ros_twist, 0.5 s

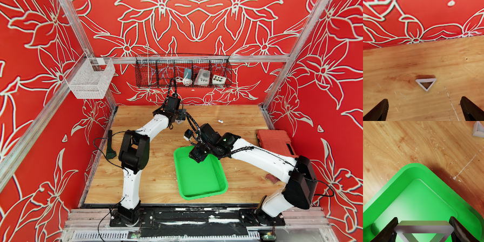R 265 3 167, 33 43 -84, 79 -62 0, 67. L 548 104 153, 76 -11 -65, -14 -99 0, 90. Camera -130 67 873, 64 0 -76, 0 -100 -1

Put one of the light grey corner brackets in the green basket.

right_twist: {linear: {x: -0.020, y: 0.010, z: -0.132}, angular: {x: -0.02, y: 0.01, z: 0.03}}
right_gripper: {position: 0.051}
left_twist: {linear: {x: 0.068, y: -0.021, z: -0.083}, angular: {x: 0.02, y: 0.21, z: -0.02}}
left_gripper: {position: 0.092}
